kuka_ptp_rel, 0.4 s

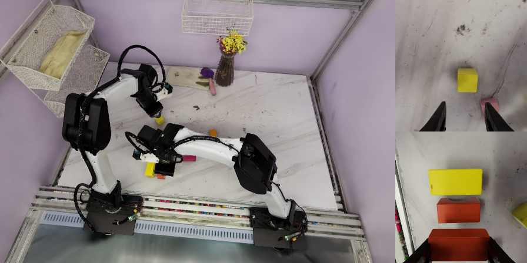R joints 69 123 102 -59 -3 -19, 143 128 72, 0 18 -98, 100 -1 0, 59. L joints -11 109 84 -56 6 33, 379 210 79, 13 -14 -98, -69 -72 1, 37. Camera -129 -6 832, 50 3 -87, 9 -100 2

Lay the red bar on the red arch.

R: PTP_REL {A1 0.06, A2 0.16, A3 0.20, A4 -0.05, A5 0.08, A6 0.03}
R: GRIP(45.9)
L: PTP_REL {A1 -0.03, A2 0.07, A3 0.08, A4 -0.12, A5 0.07, A6 0.10}
L: GRIP(36.7)
